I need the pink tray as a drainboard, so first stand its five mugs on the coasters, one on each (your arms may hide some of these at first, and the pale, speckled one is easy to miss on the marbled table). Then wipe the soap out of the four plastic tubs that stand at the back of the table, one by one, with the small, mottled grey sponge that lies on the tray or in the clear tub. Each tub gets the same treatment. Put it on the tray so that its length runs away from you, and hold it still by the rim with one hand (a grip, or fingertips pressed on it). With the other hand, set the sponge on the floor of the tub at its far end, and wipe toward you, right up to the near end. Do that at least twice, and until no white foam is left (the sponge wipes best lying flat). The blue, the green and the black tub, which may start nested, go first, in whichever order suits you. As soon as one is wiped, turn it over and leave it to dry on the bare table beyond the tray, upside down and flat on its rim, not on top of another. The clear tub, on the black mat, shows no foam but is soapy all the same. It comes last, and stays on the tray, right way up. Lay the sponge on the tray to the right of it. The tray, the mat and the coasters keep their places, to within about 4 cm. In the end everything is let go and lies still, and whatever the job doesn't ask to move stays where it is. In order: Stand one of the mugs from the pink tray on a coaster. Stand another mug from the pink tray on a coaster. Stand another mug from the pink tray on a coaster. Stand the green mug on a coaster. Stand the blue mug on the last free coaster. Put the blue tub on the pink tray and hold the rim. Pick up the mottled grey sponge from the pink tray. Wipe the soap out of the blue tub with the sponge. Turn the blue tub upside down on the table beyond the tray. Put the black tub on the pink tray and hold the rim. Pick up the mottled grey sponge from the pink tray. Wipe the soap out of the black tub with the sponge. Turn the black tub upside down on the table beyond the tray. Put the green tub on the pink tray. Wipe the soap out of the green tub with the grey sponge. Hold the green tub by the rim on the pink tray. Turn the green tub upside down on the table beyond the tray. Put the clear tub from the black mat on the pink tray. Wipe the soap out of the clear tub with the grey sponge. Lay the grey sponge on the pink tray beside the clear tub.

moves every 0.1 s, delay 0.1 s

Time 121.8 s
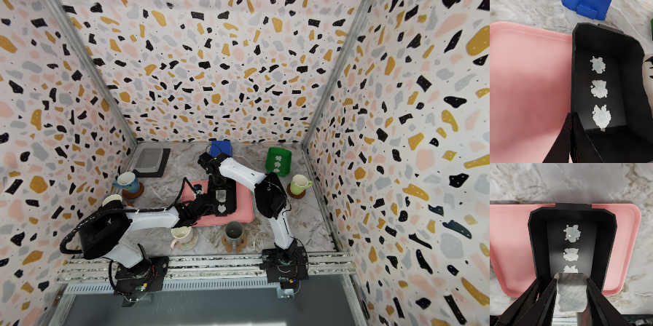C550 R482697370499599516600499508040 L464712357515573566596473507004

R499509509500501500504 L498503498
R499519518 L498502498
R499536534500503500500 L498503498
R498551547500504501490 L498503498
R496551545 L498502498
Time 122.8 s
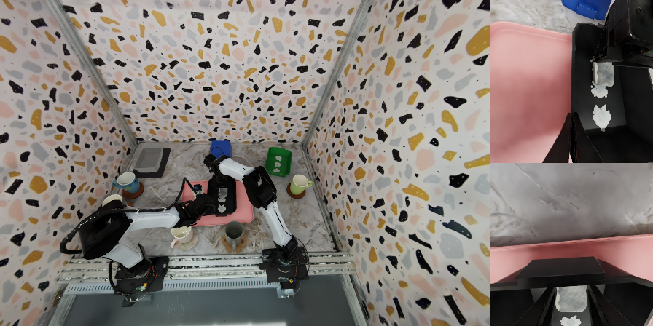C550 R482719386502599515600498501040 L464712357515574566596474507004

R498513502500498501504 L499502499
R500513500 L499502499
R501512498 L499502499
R501511498499498499490 L499502499
R502511498
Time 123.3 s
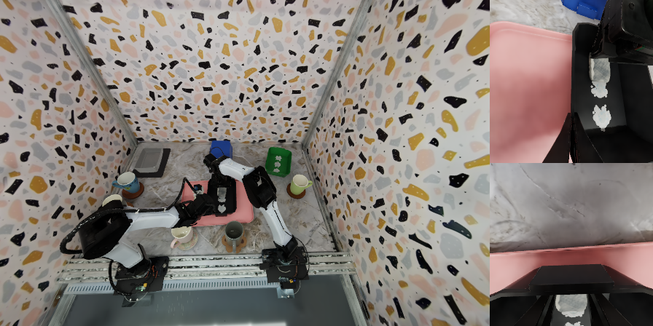C550 R481719387500599517600500502040 L464712357515574566596474507004

R502511498498498499504
R501509498
R501508498
R502507498499499499490
R502507498
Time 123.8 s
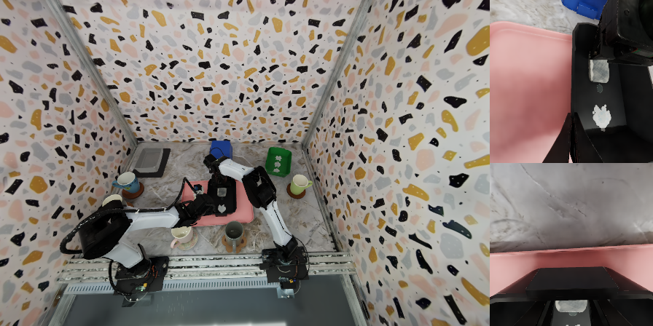C550 R481720387499599517600500503040 L464712357515574566596474507004

R502506498499500499504
R502505498
R502505498
R503505492498500499490
R503504486498499499490
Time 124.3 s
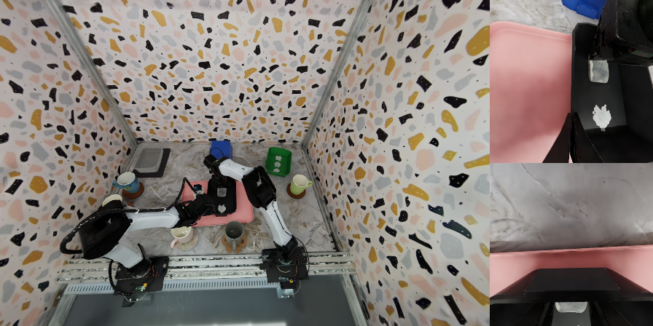C550 R481720387499599517600500504040 L464712357515574566596474507004

R505502473497497499504
R507500460496496499500
R510499450494495498500
R510498442492494497500
R510498439490494496490
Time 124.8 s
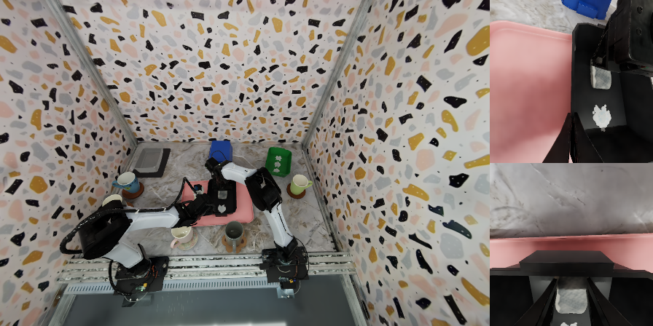C550 R482720382496598520600503506040 L464712357516574566596474507004

R509497443491495497490 L499501499
R506495459493498498504 L499501499
R506494462493499499500
R506494464493499499490
R507493465493499500490
